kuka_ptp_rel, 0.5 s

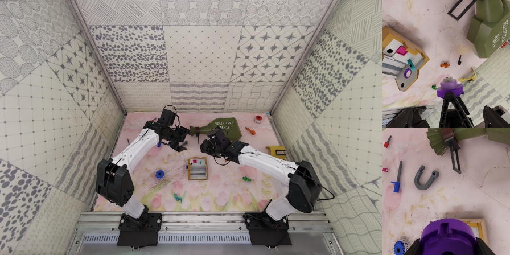R joints 45 90 68 -26 7 53, 319 -21 161, 55 37 -75, -7 -88 -47, 53. L joints -23 92 81 -48 29 -83, 332 79 206, 21 -63 -74, 72 -41 56, 74. Camera -128 62 882, 63 0 -77, 0 -100 0

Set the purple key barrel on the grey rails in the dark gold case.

R: PTP_REL {A1 0.08, A2 -0.17, A3 -0.49, A4 0.51, A5 0.08, A6 -0.14}
R: GRIP(12.0)
L: PTP_REL {A1 -1.30, A2 5.18, A3 5.08, A4 -0.97, A5 3.18, A6 -3.96}
L: GRIP(73.1)
